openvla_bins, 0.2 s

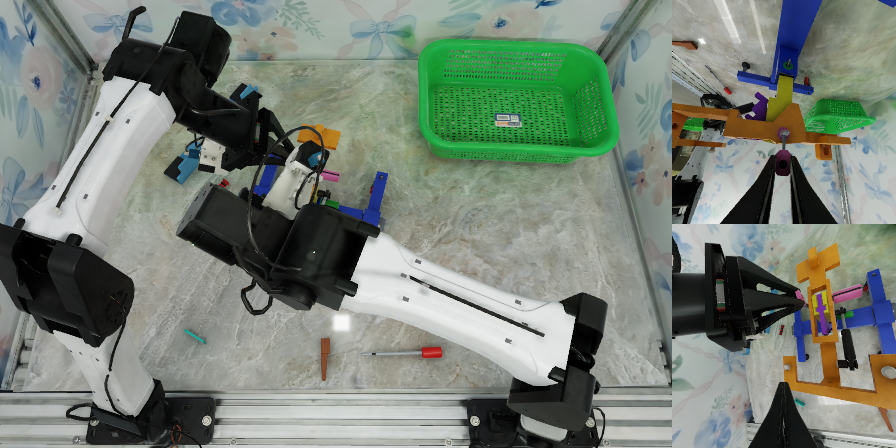R -101 -16 621, -26 -31 91, 81 45 38, 0. L -73 -103 696, 69 31 65, 2 -91 41, 17. Camera 844, -1 -39 -92

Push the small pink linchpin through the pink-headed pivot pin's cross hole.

128 128 128 128 128 128 0 128 129 130 124 127 127 0
